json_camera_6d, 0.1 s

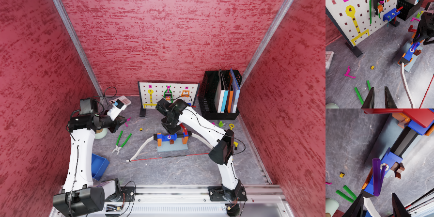R 36 131 799, -11 55 83, 58 71 -40, 41. L -203 59 703, 54 -1 84, 70 56 -44, 17. Camera 879, 2 -63 -77
{"right": {"position": [0.036, 0.131, 0.799], "rotation": [0.807, -0.438, 0.397, 0.581, 0.711, -0.397], "gripper": 0.041}, "left": {"position": [-0.203, 0.059, 0.703], "rotation": [0.468, -0.828, -0.309, 0.700, 0.561, -0.443], "gripper": 0.017}}

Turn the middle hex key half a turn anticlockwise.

{"right": {"position": [0.044, 0.144, 0.808], "rotation": [0.813, -0.442, 0.379, 0.580, 0.675, -0.455], "gripper": 0.042}, "left": {"position": [-0.202, 0.059, 0.703], "rotation": [0.468, -0.828, -0.311, 0.699, 0.561, -0.443], "gripper": 0.016}}
